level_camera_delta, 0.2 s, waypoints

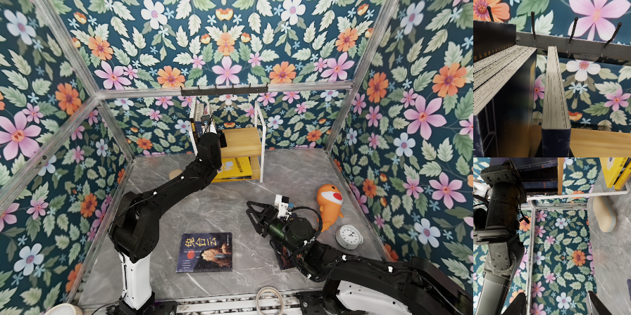R 36 599 346, -75 -1 66, 0 100 1, 49. L -108 484 643, -11 -4 99, 99 -12 11, 8. Camera 821, -1 71 70, 100 2 0

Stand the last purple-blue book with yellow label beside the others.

R500500500500500500501 L499506505498501502492
